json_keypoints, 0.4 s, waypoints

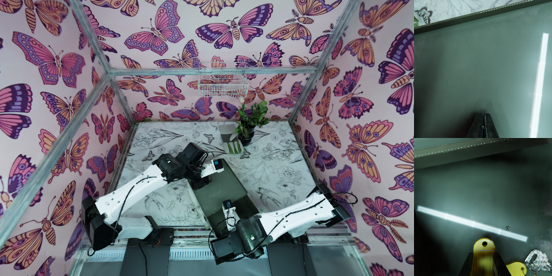R -18 -44 176, 31 9 -94, 29 -96 0, 21. L 174 38 223, 12 -58 -81, -98 -21 0, 0. Camera -153 47 902, 64 0 -77, -1 -100 -1
{"right": {"points": [-55.1, -55.6, 289.0, -23.4, -24.9, 175.6, -11.7, -63.9, 175.6]}, "left": {"points": [159.5, 107.0, 319.6, 164.4, 35.7, 222.8, 184.0, 39.8, 222.8]}}

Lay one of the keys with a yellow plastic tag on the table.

{"right": {"points": [-51.4, -62.5, 303.1, -17.7, -31.6, 190.6, -6.7, -67.4, 190.3]}, "left": {"points": [159.0, 107.5, 316.6, 163.7, 38.6, 218.0, 183.2, 42.9, 217.9]}}
